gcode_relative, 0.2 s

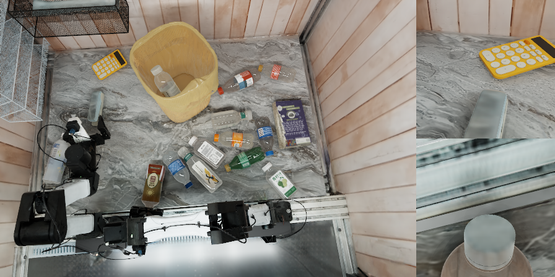R 40 114 88, 30 10 -95, 19 97 16, 57. L 377 319 126, 98 11 -19, 12 -99 4, 94. Camera 21 -95 1075, 26 -2 -97, -8 -100 0

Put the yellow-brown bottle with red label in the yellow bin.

T1 G91 G1 X-2.1 Y2.3 Z-15.8 A0.0 B-0.2 C0.8 S57.9
